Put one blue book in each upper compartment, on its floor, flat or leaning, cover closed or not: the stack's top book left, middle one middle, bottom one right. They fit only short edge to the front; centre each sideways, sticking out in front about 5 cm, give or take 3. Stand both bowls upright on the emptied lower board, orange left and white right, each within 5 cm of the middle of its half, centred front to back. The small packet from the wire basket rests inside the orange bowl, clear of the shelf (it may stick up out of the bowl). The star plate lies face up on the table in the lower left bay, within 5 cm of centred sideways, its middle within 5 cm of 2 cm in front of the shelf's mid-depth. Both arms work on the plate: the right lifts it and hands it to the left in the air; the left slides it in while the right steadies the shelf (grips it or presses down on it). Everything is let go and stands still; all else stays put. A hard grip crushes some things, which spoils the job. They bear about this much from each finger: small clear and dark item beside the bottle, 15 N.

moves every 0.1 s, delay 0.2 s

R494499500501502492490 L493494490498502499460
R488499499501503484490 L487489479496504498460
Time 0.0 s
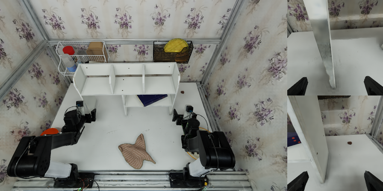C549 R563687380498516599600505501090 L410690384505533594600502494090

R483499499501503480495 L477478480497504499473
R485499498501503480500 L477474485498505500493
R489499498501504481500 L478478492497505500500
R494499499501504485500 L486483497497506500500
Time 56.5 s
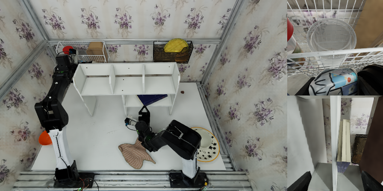C549 R503685377505510599498400510080 L396649452513534593599496488063

L500483498
L500483499
L499483500504500500500
L499482501505500501500
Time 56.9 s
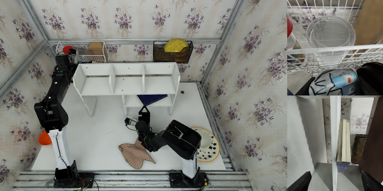C549 R503685377505510599498400510080 L396650451513537592599495488063

L500482502505500501500
L500482502505500501500
L500482502505500501500
L499482502505500501500
L500485502505500501500
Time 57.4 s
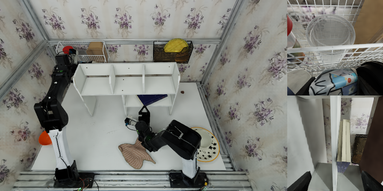C549 R503685377505510599498400510080 L396649451513538592599495488063

L500490502504500500500
L500494501
L499495501
L500497501
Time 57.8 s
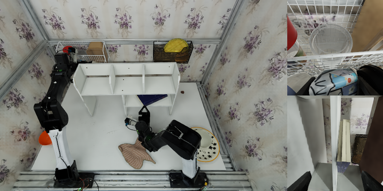C549 R503685377505510599498400510080 L396646451513535593599496488063

hold
hold
hold
hold
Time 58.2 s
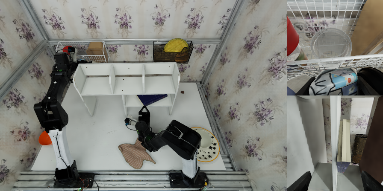C549 R503685377505510599498400510080 L396645452513533593599496488063

hold
L500502499
L500502499
L500503499
L500503500
L500503500
hold
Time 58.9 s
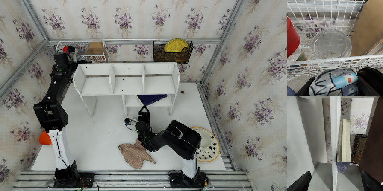C549 R503685377505510599498400510080 L396645451513533594599496488063

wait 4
L500498495499502500500
L500494490498503500500
L497486485499504501500
L493479481500504502500
L489474478501504503500
L488475478500505503500
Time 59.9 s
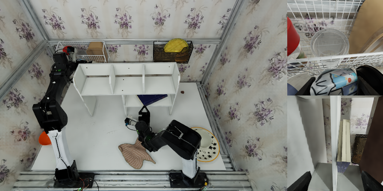C549 R503685377505510599498400510080 L396643449515533593599495486063

L491484481499504503500
L494492485498503502500
L498496488498503502500
L499497489499502501500
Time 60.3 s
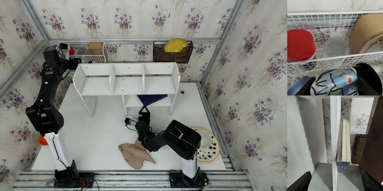C549 R503685377505510599498400510080 L391635444516532594599497484063

L498499490
L496500490
L495498492
L496499494
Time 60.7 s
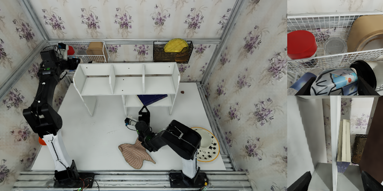C549 R503685377505510599498400510080 L391633441517532593599498483063

L497500497
L499502498
L499503498
L499503498
